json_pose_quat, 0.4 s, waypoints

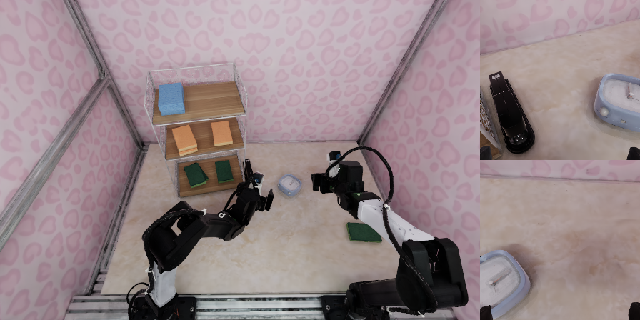R 416 -270 162, 81 7 -58, 9 -100 0, 92. L 396 -18 116, 87 -38 -32, -41 -91 -1, 92. Camera -113 57 894, 64 0 -77, -1 -100 -1
{"right": {"position": [0.416, -0.270, 0.162], "rotation": [0.019, -0.889, -0.039, -0.457], "gripper": 0.092}, "left": {"position": [0.396, -0.018, 0.116], "rotation": [0.116, 0.795, -0.174, 0.570], "gripper": 0.092}}

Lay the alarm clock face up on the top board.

{"right": {"rotation": [0.019, -0.888, -0.040, -0.457], "gripper": 0.093}, "left": {"position": [0.422, -0.119, 0.035], "rotation": [0.228, 0.743, -0.302, 0.552], "gripper": 0.093}}
